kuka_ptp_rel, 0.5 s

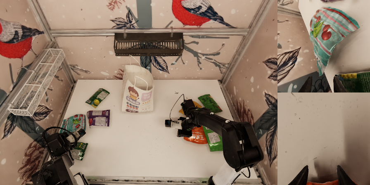R joints 15 98 58 -39 -12 -68, 310 -184 35, 11 25 -96, 99 -10 9, 49. L joints 37 69 11 25 11 84, 265 463 62, 76 35 -55, -41 -41 -82, 36. Camera -120 22 909, 64 3 -77, 2 -100 -2

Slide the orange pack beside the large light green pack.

R: PTP_REL {A1 1.01, A2 -6.32, A3 6.30, A4 -12.41, A5 0.23, A6 0.97}
R: GRIP(50.5)
L: PTP_REL {A1 -1.18, A2 -20.05, A3 4.31, A4 -23.79, A5 1.40, A6 -1.60}
L: GRIP(35.6)
